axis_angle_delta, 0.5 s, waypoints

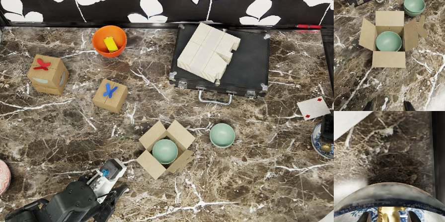R 302 -443 36, 0 1 -100, -27 -96 -1, 37. L 155 128 158, 55 -52 -65, -69 -72 0, 30. Camera -1 -3 939, 40 2 -92, 1 -100 -2

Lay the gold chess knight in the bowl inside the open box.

right position: -0.2 0.1 -0.2; rotation: 0.09 0.69 -0.72 0.7; gripper: 3.2
left position: 0.0 0.0 0.0; rotation: 0.92 0.33 0.19 0.1; gripper: 3.0
